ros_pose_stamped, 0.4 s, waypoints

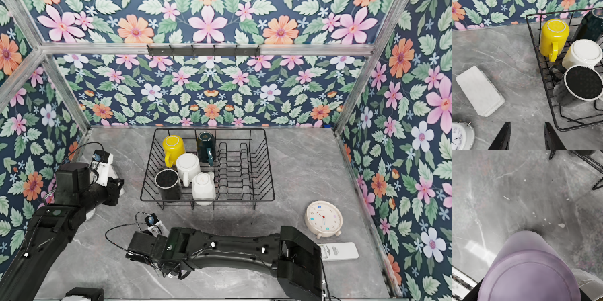R 145 96 120, 38 22 -90, 57 -82 5, 68. L 320 269 216, 78 -14 -61, -18 -98 0, 35. Camera -115 -57 900, 63 -1 -78, -1 -100 1
right_pose: {position: {x: 0.1446, y: 0.0957, z: 0.1205}, orientation: {x: -0.928, y: -0.297, z: -0.221, w: 0.045}}
right_gripper: {position: 0.0677}
left_pose: {position: {x: 0.3204, y: 0.2687, z: 0.2163}, orientation: {x: 0.894, y: -0.081, z: 0.439, w: 0.040}}
left_gripper: {position: 0.0345}

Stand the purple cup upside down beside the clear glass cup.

right_pose: {position: {x: 0.1395, y: 0.0937, z: 0.0979}, orientation: {x: -0.921, y: -0.301, z: -0.243, w: 0.045}}
right_gripper: {position: 0.0275}
left_pose: {position: {x: 0.3207, y: 0.2694, z: 0.2165}, orientation: {x: 0.894, y: -0.079, z: 0.439, w: 0.040}}
left_gripper: {position: 0.0344}
